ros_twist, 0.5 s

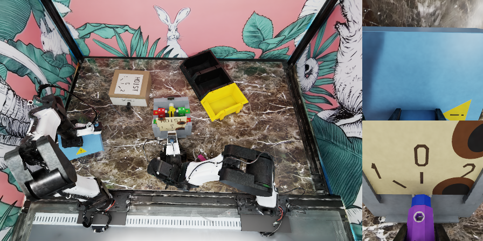R 236 48 64, 94 8 -34, 8 -100 0, 25. L 223 434 74, 2 4 -100, -93 -36 -4, 34. Camera -97 6 875, 47 1 -88, 2 -100 0

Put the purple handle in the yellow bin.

right_twist: {linear: {x: 0.000, y: -0.001, z: 0.000}, angular: {x: -0.01, y: 0.00, z: 0.00}}
right_gripper: {position: 0.000}
left_twist: {linear: {x: -0.002, y: 0.000, z: -0.009}, angular: {x: 0.00, y: 0.00, z: 0.01}}
left_gripper: {position: 0.000}
